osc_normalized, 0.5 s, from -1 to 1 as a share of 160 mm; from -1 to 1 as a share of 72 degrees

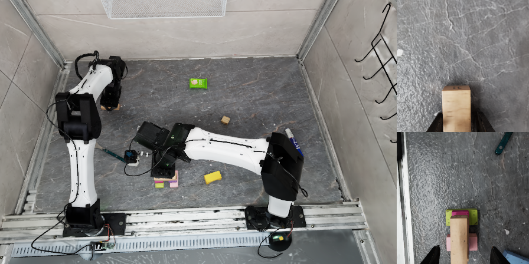R 153 84 118, 1 35 -94, 100 -2 0, 50. L 484 318 14, 2 35 -94, 100 -8 -1, 31. Camera -108 -29 862, 47 -3 -88, -4 -100 1

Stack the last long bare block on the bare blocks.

[0.628, -0.603, -0.115, -0.004, 0.005, -0.169, -0.11, -0.112, -0.086, 0.282, 0.000, 0.000, -0.164, 0.69]
